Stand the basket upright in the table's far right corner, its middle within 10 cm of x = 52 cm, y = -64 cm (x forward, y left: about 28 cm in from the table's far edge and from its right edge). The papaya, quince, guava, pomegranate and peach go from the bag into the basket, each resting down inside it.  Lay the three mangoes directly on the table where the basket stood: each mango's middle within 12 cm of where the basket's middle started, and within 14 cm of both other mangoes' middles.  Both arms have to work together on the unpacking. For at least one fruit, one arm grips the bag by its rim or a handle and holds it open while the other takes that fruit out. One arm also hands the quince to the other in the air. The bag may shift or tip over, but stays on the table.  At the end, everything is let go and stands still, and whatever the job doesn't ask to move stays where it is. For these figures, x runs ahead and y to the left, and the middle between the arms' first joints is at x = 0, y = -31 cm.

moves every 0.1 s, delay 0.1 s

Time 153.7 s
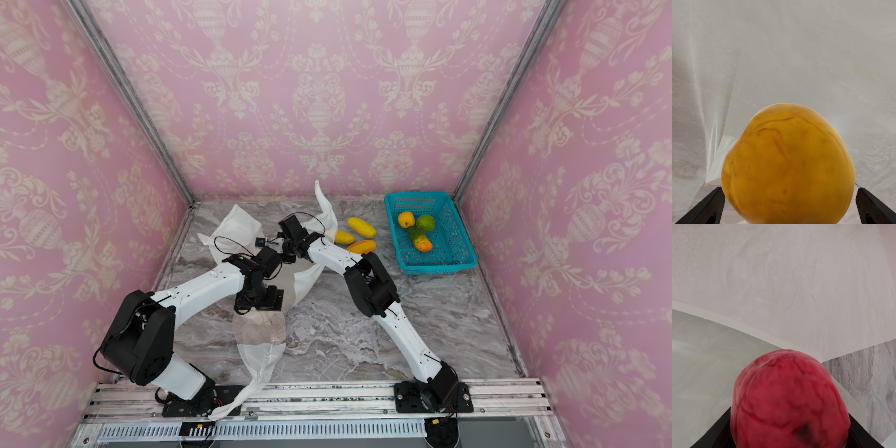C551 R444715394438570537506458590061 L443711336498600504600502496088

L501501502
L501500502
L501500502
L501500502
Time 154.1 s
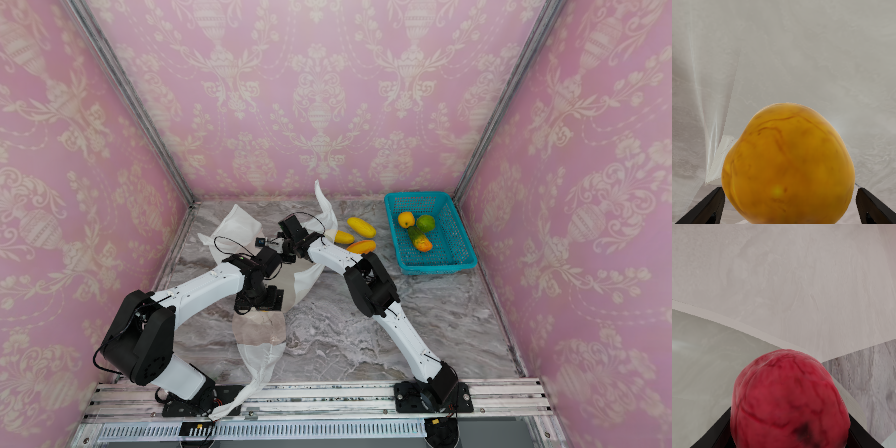C551 R444715394438570537506458590061 L443711336498600504600502497088

L501499508501500499500
L501498513
L501497516502501498500
L503497517503501497500
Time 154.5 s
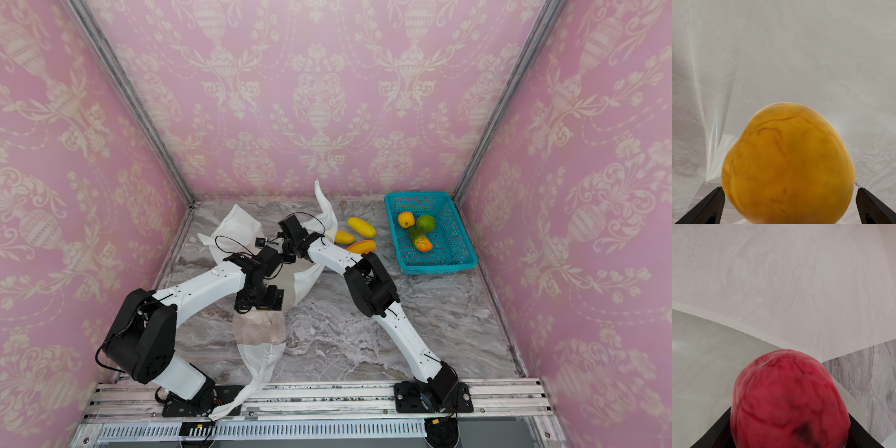C551 R444715394438570537506458590061 L443711336497600502600503497088

L502500517504501497500
L502502518505501498500
L502504518505501498500
L502505519505501498500
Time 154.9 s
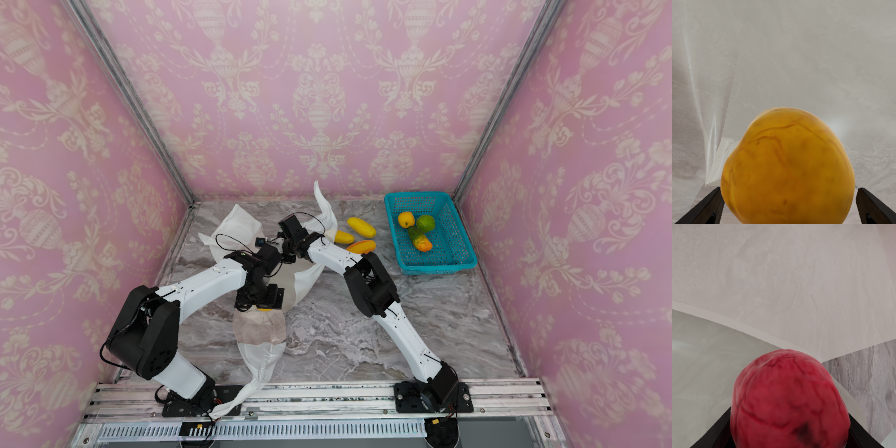C551 R444715394438569537506457590061 L443712337498600501600502496088

L502506519505500498500
L502506519506500499500
L500505516505500499495
L499504514505500500495
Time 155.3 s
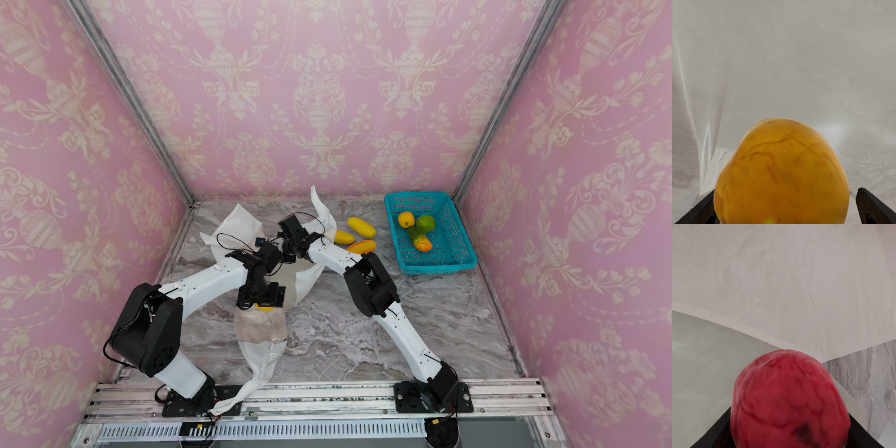C551 R444715394438569538507457590061 L445713339500600502600500496087

L498502512504500500490
L497500510504500500490
L497500510504501500490
L497500508503501500490
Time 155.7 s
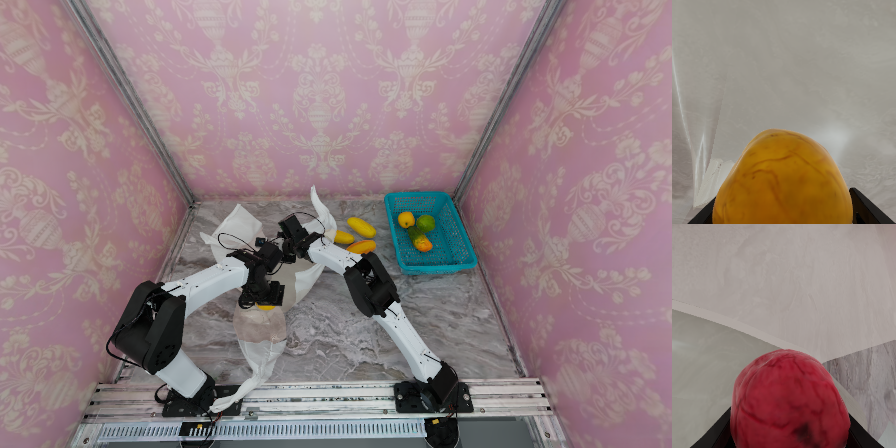C551 R444715394438569538507457590061 L444713341500600503600500497074

L498500505502501500490
L500500503502501500490
L500500501501501500490
L501500500500500500490
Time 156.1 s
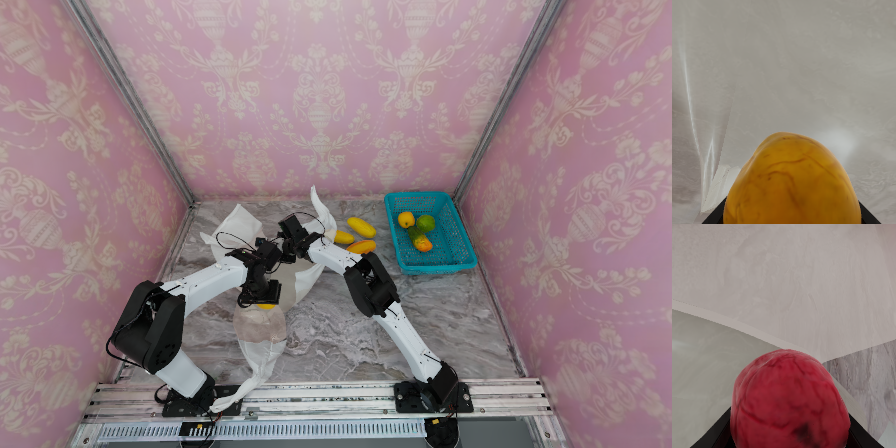C551 R444715394438569538507457590061 L444713343500600505600501496061

L500500499500500500490
L500500498500500500495
L500500499500500500495
L500500499500500500495
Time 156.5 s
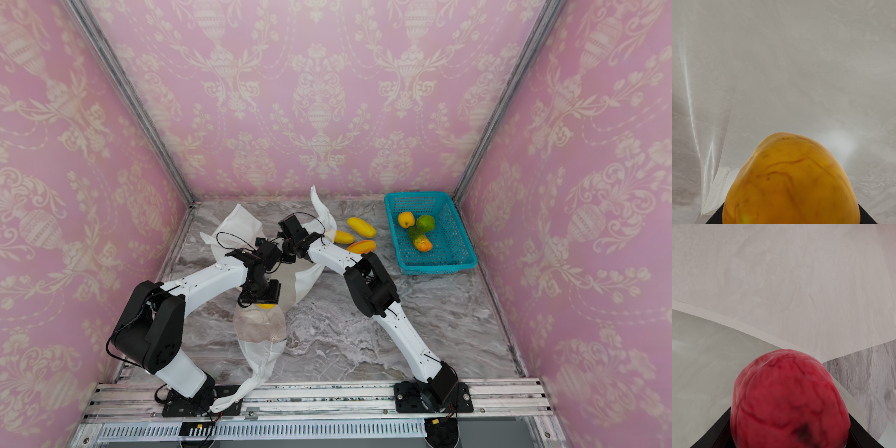C551 R444715394438569538507457590061 L444714343500600505600501496060

L501499499500500500505
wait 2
L499485499503503498500
L497470498507507497500
L497455498511510495500
L497461499509509496500
L496462498509509496500
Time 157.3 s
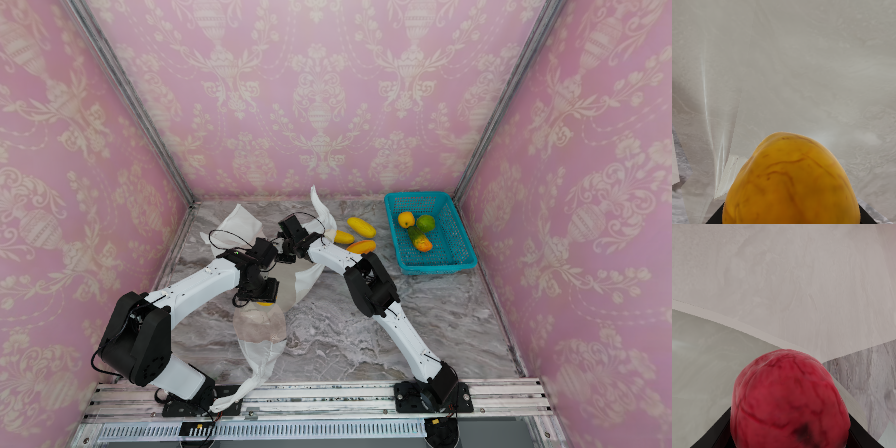C551 R444715394438569538507457590061 L443704342504599514599498489060

L496462499508510496500
L497453500511512495500
L500458502510510495500
L500456502511511494500
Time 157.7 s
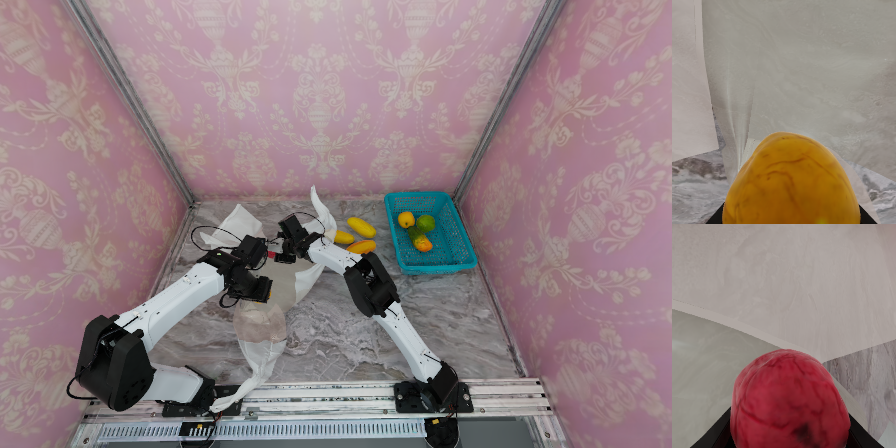C551 R444715394438569538507457590061 L441694341507597522598497480060

L498456501510512494500
L496450500511513493500
L499457501510511493500
R509478494497501498500 L497449498513514492500
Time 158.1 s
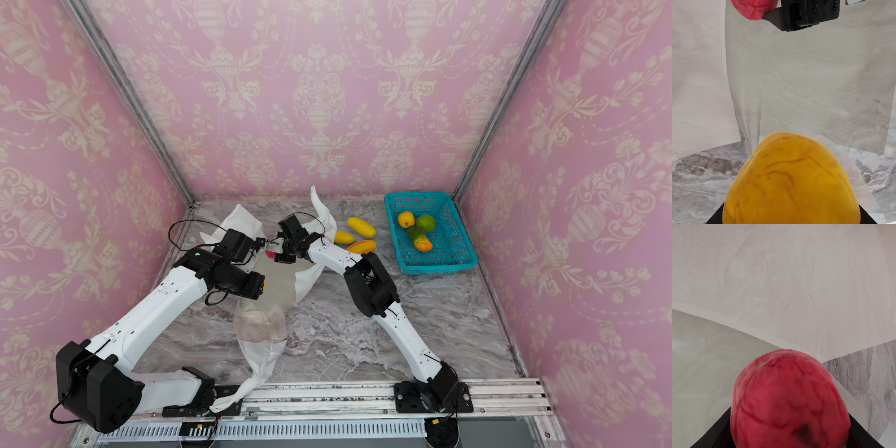C551 R444715394439569537507457590061 L438682341514594530595496470060

R517456489495503496500 L493442495514517491500
R525437478493504495500 L489428495518520490500
R527419472494505496500 L489419494521522489500
R515422483500504502500 L497442493515519492500
